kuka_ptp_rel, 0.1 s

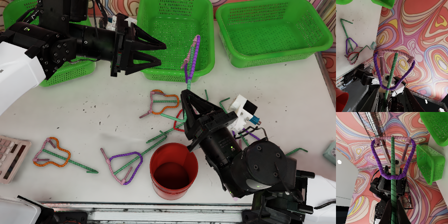R joints 71 58 32 30 41 98, 213 -37 300, 87 48 6, -5 20 -98, 7. L joints -22 89 80 -26 61 -73, 312 22 309, 5 -96 -28, 28 -26 93, 34. Camera -16 15 690, 45 -3 -89, -1 -100 3

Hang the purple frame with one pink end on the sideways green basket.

R: PTP_REL {A1 -0.14, A2 0.22, A3 0.24, A4 -0.20, A5 0.19, A6 -0.02}
R: GRIP(4.8)
L: PTP_REL {A1 -0.43, A2 0.15, A3 -0.20, A4 0.90, A5 -0.65, A6 -0.92}
L: GRIP(34.1)
